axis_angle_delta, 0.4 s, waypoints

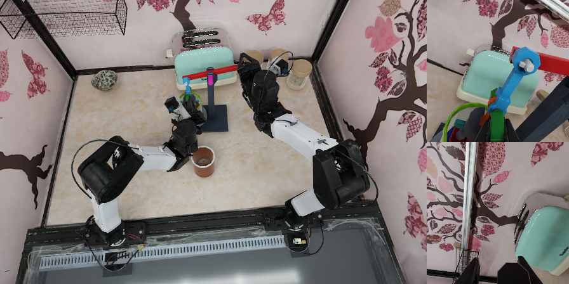R 461 -173 310, 99 13 -3, 0 -25 -97, 40. L 407 23 190, 100 -3 -2, -2 -89 45, 11. Camera -133 -28 915, 45 -3 -89, -8 -100 -1

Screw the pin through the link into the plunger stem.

right position: 0.0 0.0 0.0; gripper: 4.0
left position: 0.3 0.1 0.1; rotation: 1.00 -0.05 0.00 23.3; gripper: 0.0
